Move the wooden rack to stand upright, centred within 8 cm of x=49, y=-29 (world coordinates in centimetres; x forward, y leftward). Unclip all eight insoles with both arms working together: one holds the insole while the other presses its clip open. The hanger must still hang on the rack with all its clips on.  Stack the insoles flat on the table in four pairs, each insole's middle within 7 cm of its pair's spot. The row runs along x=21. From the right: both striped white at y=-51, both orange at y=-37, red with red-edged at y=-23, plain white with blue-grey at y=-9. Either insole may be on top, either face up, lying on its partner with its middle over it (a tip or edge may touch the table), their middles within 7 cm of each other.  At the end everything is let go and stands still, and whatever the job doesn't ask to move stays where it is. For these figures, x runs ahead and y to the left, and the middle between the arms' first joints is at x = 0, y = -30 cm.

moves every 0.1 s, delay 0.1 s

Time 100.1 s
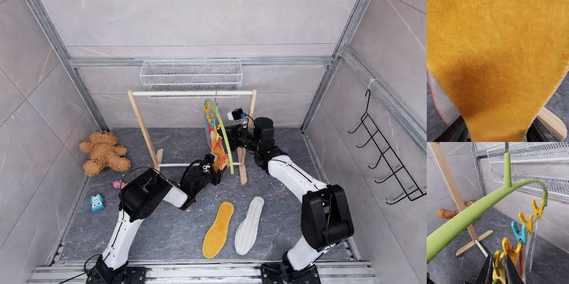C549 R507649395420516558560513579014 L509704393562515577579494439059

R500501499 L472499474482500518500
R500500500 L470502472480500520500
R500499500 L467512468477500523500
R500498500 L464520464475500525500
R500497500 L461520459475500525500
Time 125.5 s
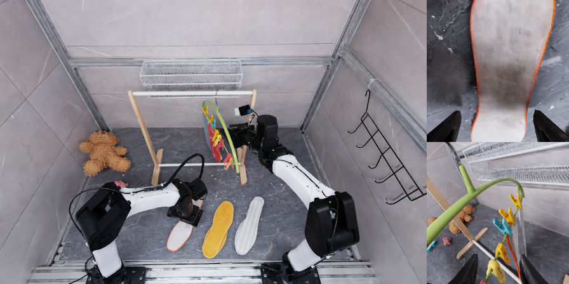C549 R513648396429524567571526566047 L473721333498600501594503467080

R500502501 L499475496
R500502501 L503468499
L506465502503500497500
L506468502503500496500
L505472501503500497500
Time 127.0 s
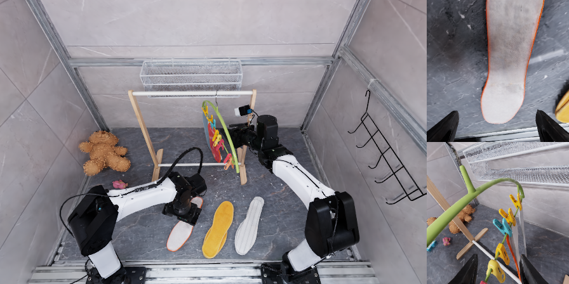C549 R513648396429524567571525566047 L471710330493600497595505468084

L507485504504501496500
L506485504504501496500
L506486504503501496500
L504491503502500498500
L501497501
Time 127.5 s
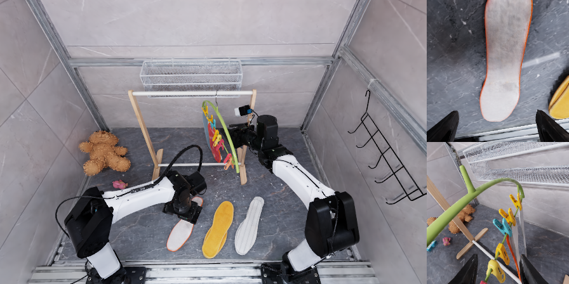C549 R513648396429524567571525566047 L472706331497600500595503468084

hold
L499502499
L499502500
L499502500
L500502500
L500502500
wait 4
L508505509502501496500
L516509518504501491500
L525510530507501487500
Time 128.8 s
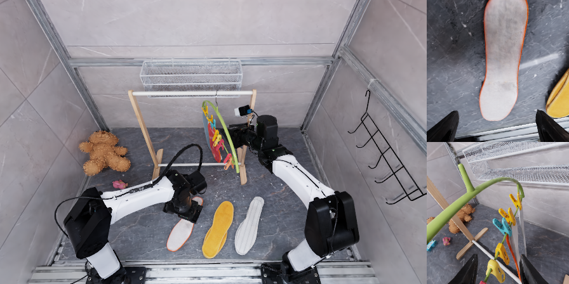C549 R513648397429524567571526566047 L473706332498600501595502468084

L530511537509502484500
L529510537509502484500
L530506540511503482500
L531504542513504481500
L528504539512505483500
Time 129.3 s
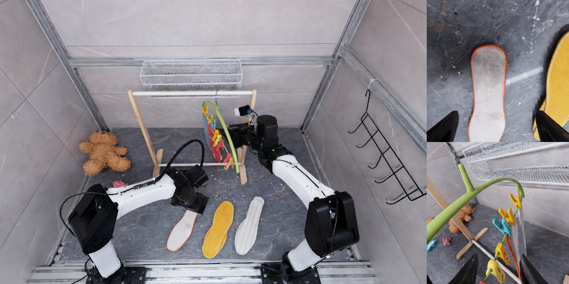C549 R513648397429524567571526566047 L482708343514598511594491467084

L526503541513505483500
L526502544514506482500
L522501538513505484500
L522499541515506483500
L523497544518507482500
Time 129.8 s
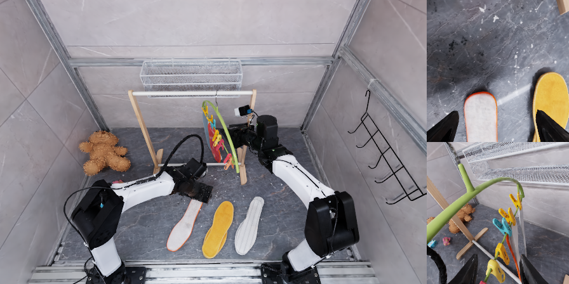C549 R513648397429524567571526566047 L489709357532592524590479462084

L519497536515506485500
L517495539517506484500
L518491542520507482500
L516488547523508480500
L513486549525508480500
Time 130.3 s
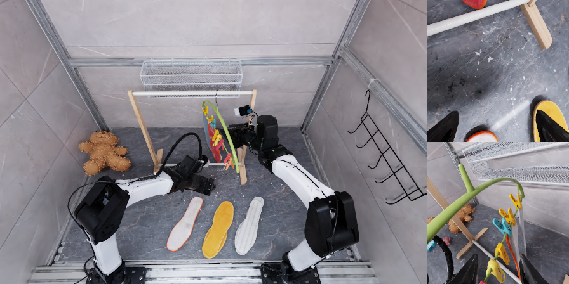C549 R513648397429524567571526566047 L494709369547580537584472454084

L511480547528508480500
L510475544530509480500
L507470540531509481500
L504467538532509482500
L499464534534508483500
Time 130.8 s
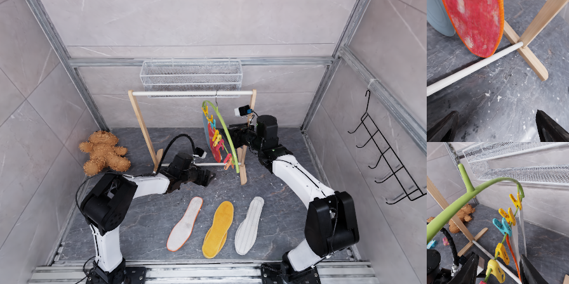C549 R513648397429524567571526566047 L494706385563559552576469443084

L496462530535508485500
L492461524535507486500
L490459520536507487500
L488458515536506489500
L486459510536506490500
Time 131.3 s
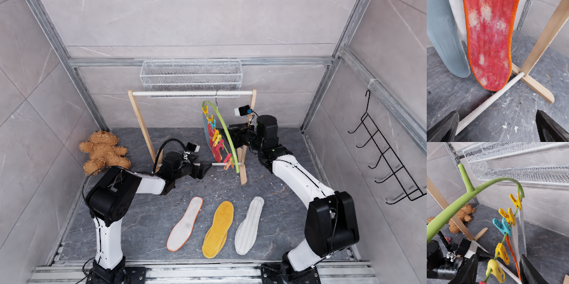C549 R513648397429524567571526566047 L491699395572531563569479431084

L488462505532505492500
L490467501527504494500
L494474498520504496500
L497481497515503497500
L497488497511503498500
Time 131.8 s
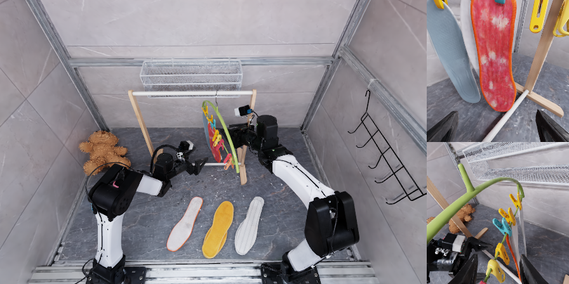C549 R513648397429524567571526566047 L487690398575509566566492426084

L497493497509502499500
L496495497507502500500
L496496498507501500500
L496496498506501500500
L498496499505501499500
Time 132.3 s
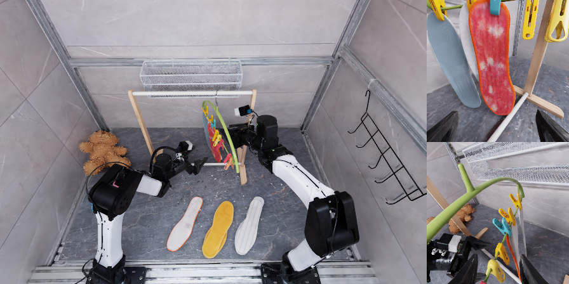C549 R513648397429524567571526566047 L487689398576505565565496424084

L499496499503501499500
L500496500
L500498500
hold
hold
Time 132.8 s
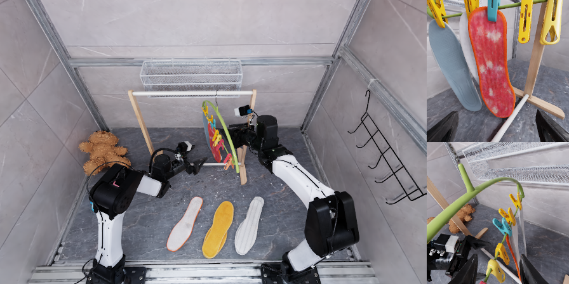C549 R513648397429524567571526566047 L487688398577502564564498423084

hold
R494500508502502503500 L507495509500499496500
R489500516504503506500 L515490517501499491500
R486500519504504508500 L524484527503498486500
R485499518505503508500 L528477533504498483500
R487493512505502507500 L526475527504498484500
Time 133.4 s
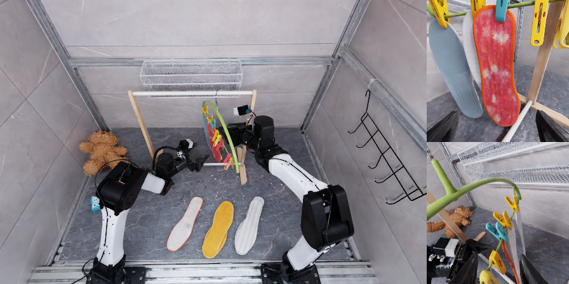C549 R511651401431521569572528564047 L490688403576497565564495424084

R492489507505502506500 L524475524503498486500
R495488503504501504500 L521477522502497489500
R496489500504500503500 L516482518501497492500
R495492499503500502500 L516488516500498494500
R495494499 L515493514499498497500
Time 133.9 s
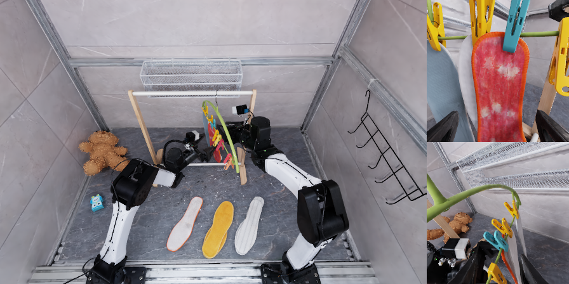C549 R510650404431516571572529563047 L498681412575484565564491424084

R495495499 L515496515498499498500
R496497499 L512499510497499499500
R498498499 L509501507497499499500
L506503505496499499495
L506503504497499499495
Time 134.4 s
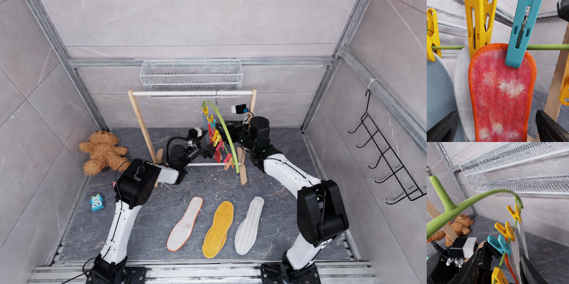C549 R509649404431513571572529564047 L501679415574481564564491424084

L506501504497499499492
L506500504497499499492
L505500503498499499492
L503501502498499500492
L500502502499499500492
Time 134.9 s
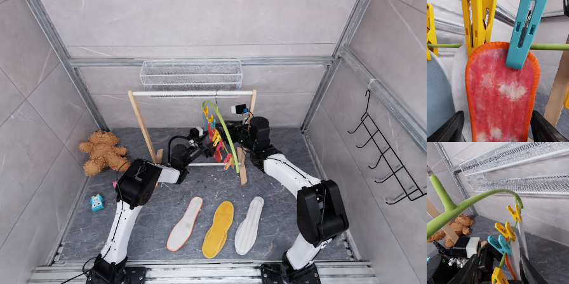C549 R509649404431513571572529564047 L502680415574482565564489424071

L499502501499500500492
L499500501500500500492
L499499500500500500492
L499499500501500500492
L499498500501500500492
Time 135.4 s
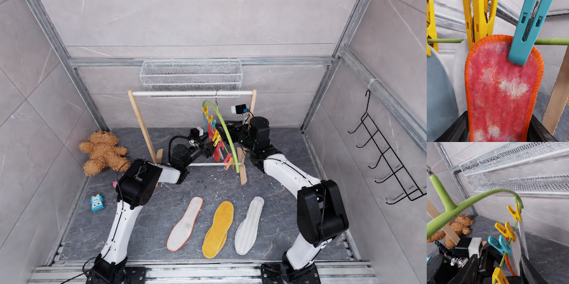C549 R509649404431513571572529564047 L503680416573483566565488425057

L499499500501500500492
L500498500501500500495
L500498500501500500495
L498498499500500504506
L494498500500500508500
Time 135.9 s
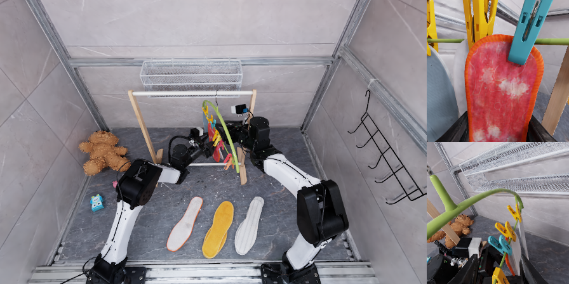C549 R509649404431513571572529564047 L503680416573483566565488425056

L493498499500500512500
L492498498499501515500
L489497497499501516500
L488497496499501515500
L489497495499501515500
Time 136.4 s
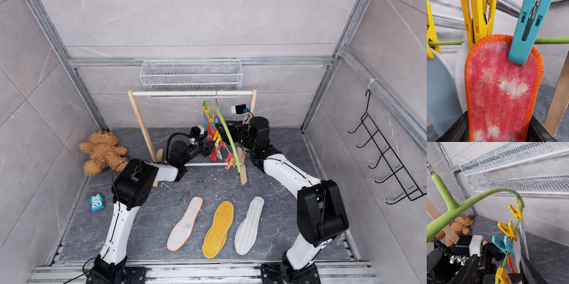C549 R509649404431513571572529564047 L501680417574491566566496425056

L493497494499502511500
L495498493499502508500
L496497493500502505500
L496497493500501503500
L496497494
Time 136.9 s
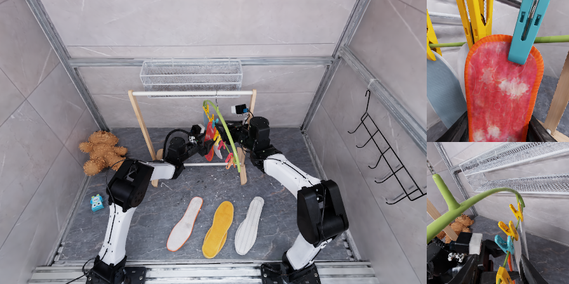C549 R509649404431513571572529564047 L500680417575498566566501425056

L496497494
L497497495
L498496497
L499497498
L500496499
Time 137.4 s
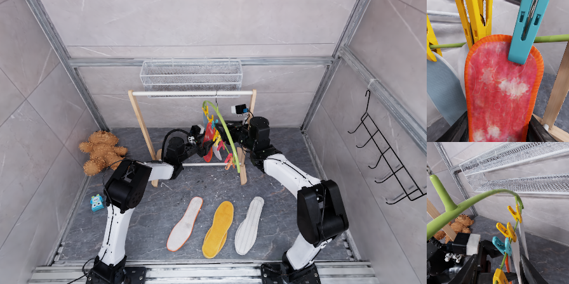C549 R509649404431513571572529564047 L499680415575501566566502425056

L500496499
L500496499
L500496499
L501497500
L500496500
L500497500
L501497500
L501497500
R499503502497500498500 L500497500
R498505503494500496500 L500497500
R495507507492500495500 L501497500
R492505511493501494500 L500497500
